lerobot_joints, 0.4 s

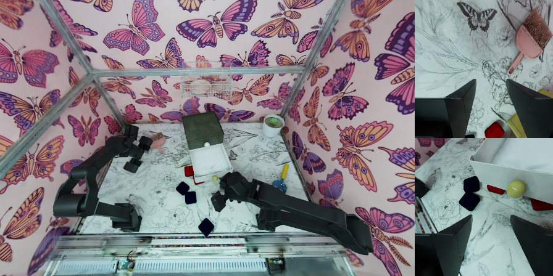R joints 63 39 23 -27 1 25, 113 -91 115, 34 63 -69, 67 -69 -30, 55. L joints -1 82 56 -45 1 -68, 307 298 107, 32 -1 -95, 87 -38 30, 45. Camera -133 -50 799, 63 0 -77, -1 -100 -1
{"right_j1.pos": 62.5, "right_j2.pos": 39.4, "right_j3.pos": 23.0, "right_j4.pos": -27.4, "right_j5.pos": 0.9, "right_j6.pos": 25.0, "right_grip.pos": 64, "left_j1.pos": -0.7, "left_j2.pos": 82.0, "left_j3.pos": 56.2, "left_j4.pos": -45.4, "left_j5.pos": 0.5, "left_j6.pos": -68.1, "left_grip.pos": 52}

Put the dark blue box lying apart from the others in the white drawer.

{"right_j1.pos": 68.4, "right_j2.pos": 52.2, "right_j3.pos": 31.4, "right_j4.pos": -36.5, "right_j5.pos": -7.5, "right_j6.pos": -8.0, "right_grip.pos": 76, "left_j1.pos": -0.7, "left_j2.pos": 82.0, "left_j3.pos": 56.2, "left_j4.pos": -45.4, "left_j5.pos": 0.5, "left_j6.pos": -68.1, "left_grip.pos": 52}
